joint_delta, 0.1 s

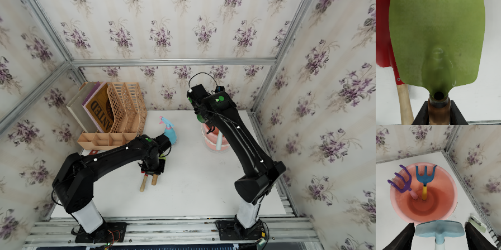R joints 30 107 126 -89 45 42, 381 -219 325, 57 -48 -67, -43 -86 26, 63. L joints -41 105 77 -65 2 -37, 235 90 68, -7 1 -100, -6 -100 -1, 23. Camera -61 -65 795, 65 -1 -76, -1 -100 0

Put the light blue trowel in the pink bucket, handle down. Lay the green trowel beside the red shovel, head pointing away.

R475512546565602480459 L447532523532496422477
